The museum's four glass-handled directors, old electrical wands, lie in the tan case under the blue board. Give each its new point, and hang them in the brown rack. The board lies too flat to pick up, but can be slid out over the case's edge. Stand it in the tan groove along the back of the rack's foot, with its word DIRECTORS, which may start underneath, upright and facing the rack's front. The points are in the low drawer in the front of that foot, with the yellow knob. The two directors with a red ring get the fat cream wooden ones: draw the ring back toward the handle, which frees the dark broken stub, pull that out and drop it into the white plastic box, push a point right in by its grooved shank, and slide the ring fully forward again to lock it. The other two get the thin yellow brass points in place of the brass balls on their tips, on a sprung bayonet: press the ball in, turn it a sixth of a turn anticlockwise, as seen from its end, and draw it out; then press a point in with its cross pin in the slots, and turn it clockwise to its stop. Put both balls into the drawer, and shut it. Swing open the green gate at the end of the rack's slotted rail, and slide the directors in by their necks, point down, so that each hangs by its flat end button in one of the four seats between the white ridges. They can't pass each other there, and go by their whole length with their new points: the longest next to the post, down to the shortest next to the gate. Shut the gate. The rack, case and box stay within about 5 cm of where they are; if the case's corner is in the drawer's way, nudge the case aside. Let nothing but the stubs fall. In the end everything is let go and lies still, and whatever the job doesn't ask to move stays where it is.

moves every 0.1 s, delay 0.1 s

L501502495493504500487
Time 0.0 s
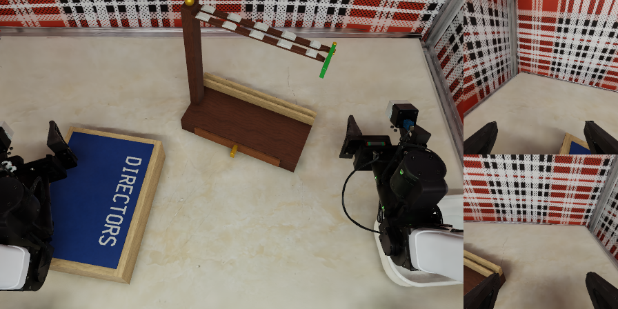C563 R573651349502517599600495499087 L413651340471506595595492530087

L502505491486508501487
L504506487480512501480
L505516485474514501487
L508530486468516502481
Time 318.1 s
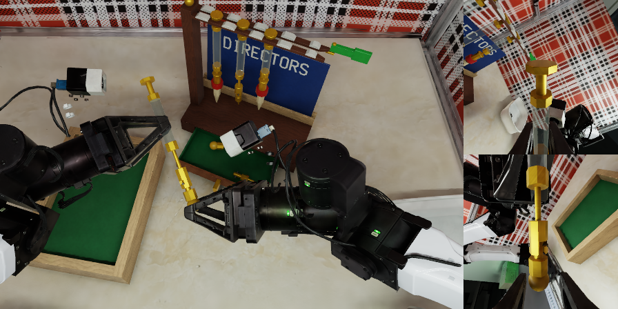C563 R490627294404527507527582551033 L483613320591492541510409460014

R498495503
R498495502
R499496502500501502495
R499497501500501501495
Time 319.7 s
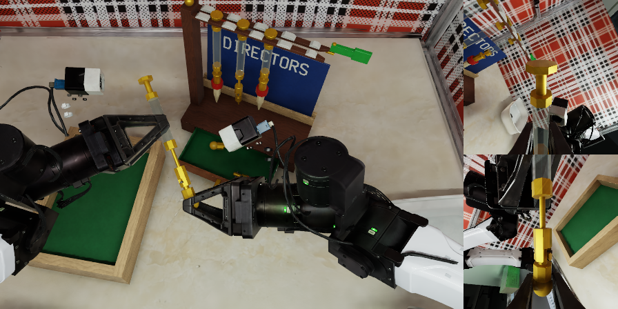C563 R488626296404526510527582550018 L482613321590492542511409460014

R495490512 L504500496
R496491508 L506500494500503501490
R498492505 L508500491500505501490
R498491506503500501500 L508500491500505501490
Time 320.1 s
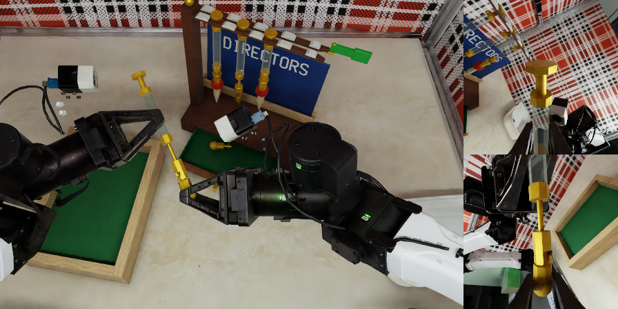C563 R488625298404527508528583548018 L480613323588492546512409461014

R498491506503500502500 L508499490501505500490
R498491506504500502500 L508498490501505500490
R498491506507504495500 L508498490501505500490
R498491506510507488500 L508498490501505500490
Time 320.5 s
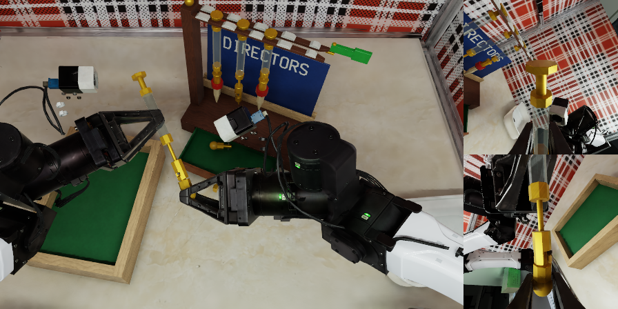C563 R488626298405529508529583548018 L480613323588492546512409461014

R498492506512510483500 L508498490501506500490
R499493505514511480500 L509498489501506500490
R501493506515512479500 L509498488501507500490
R502493506516511478500 L509498488501507500490
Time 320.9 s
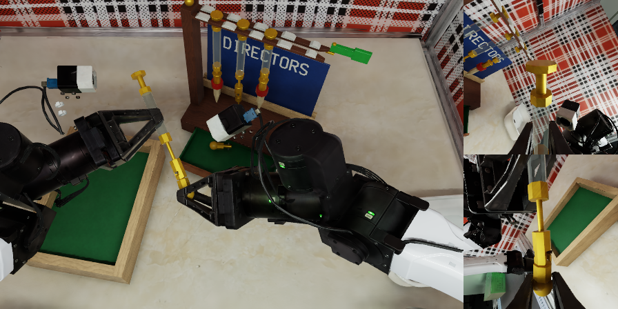C563 R487626299412544518547572550018 L480613324588492547513409461014

R501493507516511478500 L509498489501506501490
R502493508516511478500 L508499490501505501490
R501493509516511479500 L507499491501505501490
R501492509516510479500 L507499492501505501490
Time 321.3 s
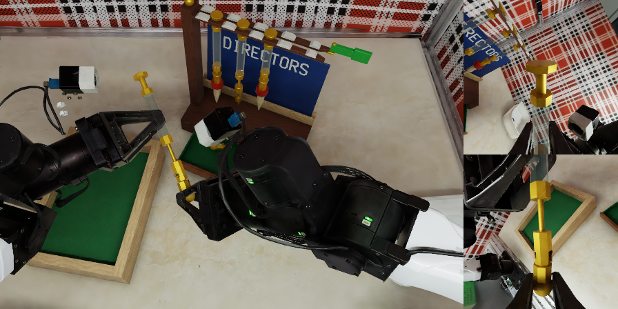C563 R488626298429562533568552551018 L481613323589492546512409461014

R501492509515510479500 L506499492501504501490
R501491509515510479500 L506499492501504501490
R500491509515511480500 L506499492501504501490
R500490509515511481500 L506498492501504500490
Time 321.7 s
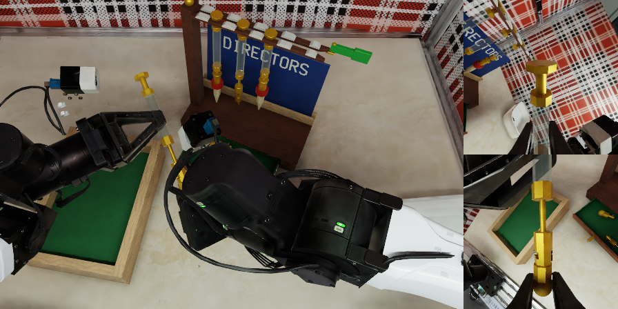C563 R489626298453574548584522549018 L481613323589492545512409461014

R499490509515512481500 L505498493501504500490
R498490508514512482500 L505498493501504500490
R498489508511508490500 L505498493501504500490
R497489508507504499500 L505498493501504500490
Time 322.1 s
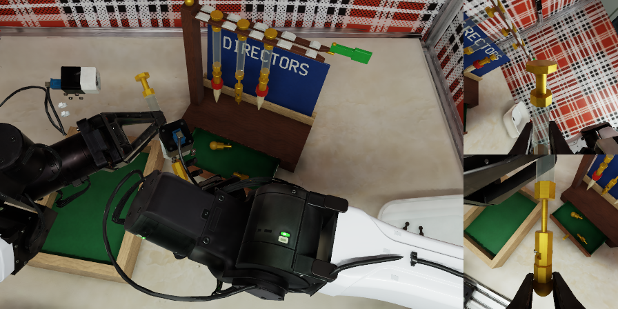C563 R489626298474577559590497543019 L481613322589492545512409460014

R499492502504500507500 L505499493500504500490
R500495497502499510500 L504499494500503500490
R502497494502498512500 L504500494500503500490
R501498492501498511500 L502499496
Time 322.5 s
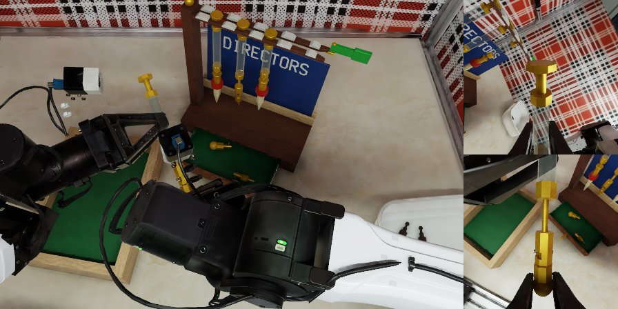C563 R490627297470575559590501544019 L483613321590492542511409460014

R501499492502500505500
R502499493504503500500 L498499501
R504501492502502502500 L497499503
R505503491501500504500 L496499505500497500490
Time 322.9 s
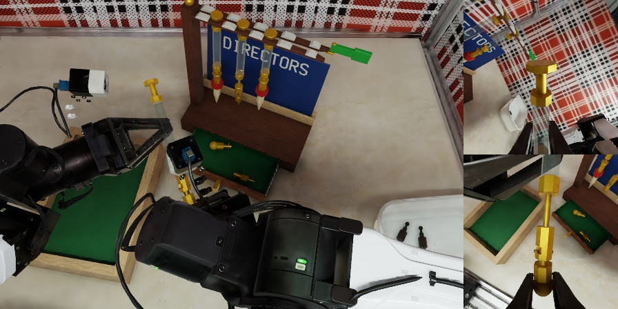C563 R491627294468574559590504544019 L483613319592492539509409460014

R506503493500499505500 L496499507500496500490
R507504491 L496499507500496500490
R507503492500500500500 L496498506500496500490
R507504491 L496499506500496500490
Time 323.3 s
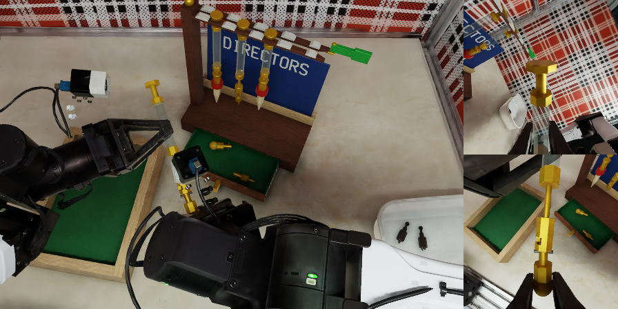C563 R491628291464572559589507545019 L484613319592493538509409460014

R508504491501502498500 L497498505501497500490
R511505494501503497500 L498499503
R513505498502504496500 L499498501
R514505502502504495500 L500498500
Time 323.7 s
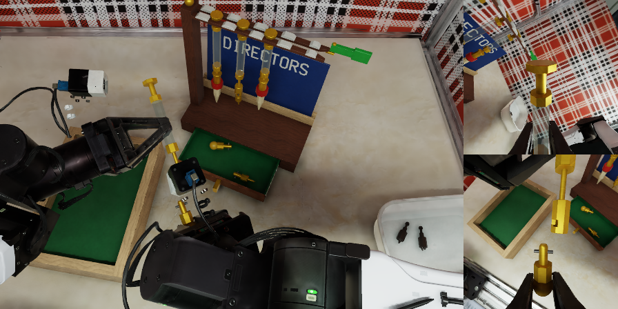C563 R490628288462572558588509546019 L483613320591493541510409460014

R514505503502503495500
R514505503502502495500
R514505503502502495500
R512504502501502496500
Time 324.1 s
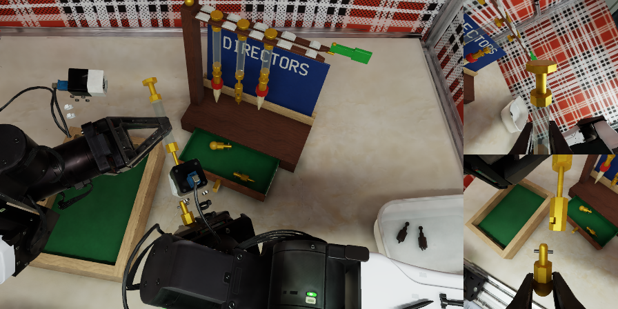C563 R491629288464572559589508545019 L483613320591493541510409460014

R509501501501501497500
R505499501
R503500501
hold
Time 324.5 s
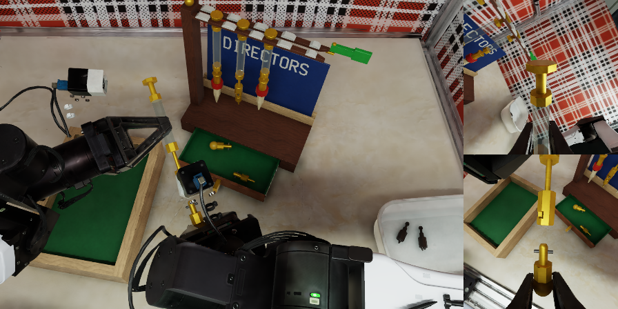C563 R493629289467572560590504544019 L483613320591493541510409460014

hold
hold
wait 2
R504504503498498499500
R509508505496496498500
